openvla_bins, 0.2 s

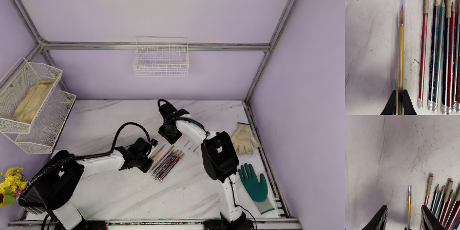R -28 118 965, -22 44 87, 74 66 -15, 46. L -125 235 933, 23 30 92, 80 48 -36, 6. Camera 906, 1 -63 -78

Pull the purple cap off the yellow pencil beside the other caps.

129 135 135 124 131 126 128 128 128 128 128 127 127 0
